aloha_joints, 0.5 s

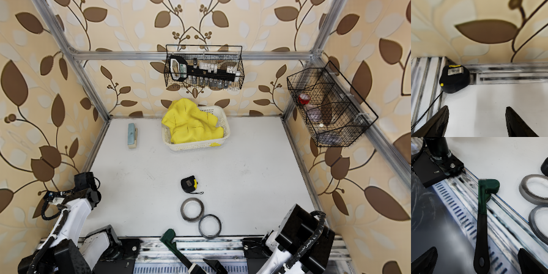R joints 136 91 44 -35 56 82, -87 -26 88, 52 65 -55, 78 -63 -2, 91. L joints 23 54 23 -36 -44 -54, 131 483 95, 1 75 -66, 100 -4 -3, 65. Camera -125 -55 859, 63 0 -77, -1 -100 0
[0.398, 0.947, 0.405, -0.625, -0.769, -0.942, 0.71, 2.365, 1.591, 0.760, -0.606, 0.973, 1.430, 0.99]

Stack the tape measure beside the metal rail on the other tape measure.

[0.543, 0.778, 0.468, -0.912, -0.660, -0.930, 1.00, 2.362, 1.613, 0.758, -0.652, 0.985, 1.463, 1.00]
